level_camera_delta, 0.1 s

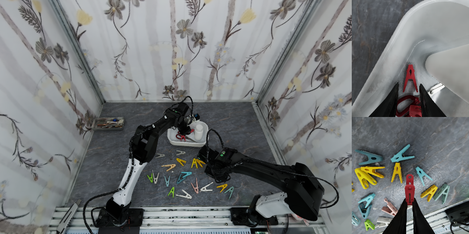R 197 821 302, 8 99 15, 88 0 -48, 11. L 75 865 598, 41 89 19, 40 1 -91, 39. Camera 891, 0 77 64, 100 0 0

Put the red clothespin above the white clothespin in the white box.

R500500500500500500489 L499491500500500500499
